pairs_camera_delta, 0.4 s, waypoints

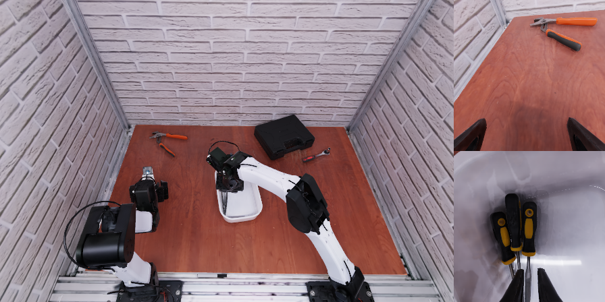R 6 152 960, -7 43 90, 100 8 4, 13. L -312 137 953, -30 -35 89, 95 -6 30, 85. Camera 886, 1 -63 -78

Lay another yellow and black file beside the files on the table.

R: position x=-1 y=+16 z=+19 rotation rx=+0.0 ry=+0.7 rz=+0.8 grip=-1 | L: position x=+0 y=+0 z=+0 rotation rx=+0.0 ry=+0.0 rz=+0.0
